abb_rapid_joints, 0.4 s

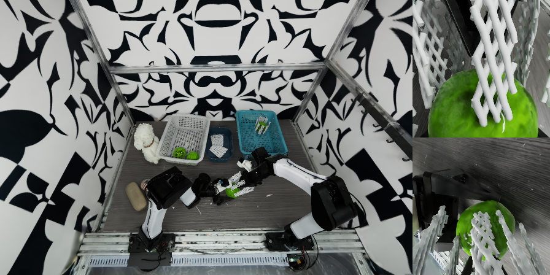R joints 21 89 55 -47 -37 9, 230 -104 89, -10 61 -79, 24 -75 -61, 17. L joints -44 117 33 61 35 14, 223 -60 26, 12 -93 -34, -99 -13 0, 69. Camera -127 63 907, 63 0 -78, -1 -100 0
T_ROB_R: MoveAbsJ [21.4,88.8,54.9,-46.8,-37.2,8.9], vmax, fine, tool0;
T_ROB_R: g_MoveTo 17.0;
T_ROB_L: MoveAbsJ [-44.4,117.1,33.2,61.3,34.7,13.7], vmax, fine, tool0;
T_ROB_L: g_MoveTo 69.3;

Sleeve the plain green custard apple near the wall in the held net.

T_ROB_R: MoveAbsJ [21.9,88.8,54.1,-44.9,-37.0,26.0], vmax, fine, tool0;
T_ROB_R: g_MoveTo 18.5;
T_ROB_L: MoveAbsJ [-44.2,117.4,33.3,61.3,35.2,13.9], vmax, fine, tool0;
T_ROB_L: g_MoveTo 59.1;
